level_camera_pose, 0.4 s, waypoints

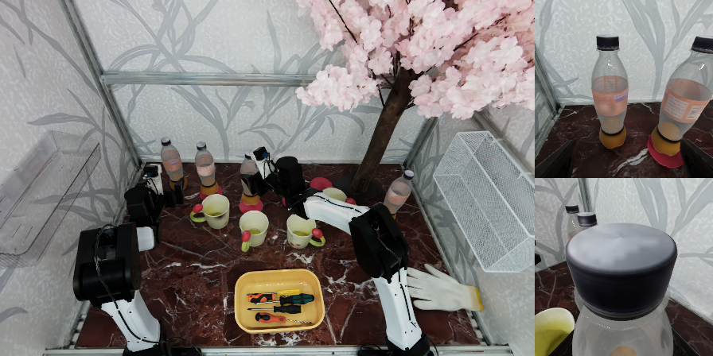R -41 695 657, -71 25 66, 68 -1 74, 62. L -313 716 629, 7 15 99, 100 -3 -7, 94. Camera 886, 2 74 67, 100 -2 0
R490674414429525566568499574062 L422679407507515599600497493094

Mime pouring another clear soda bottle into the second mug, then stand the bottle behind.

R489673414429525566568499574021 L418683413502514599600500498094
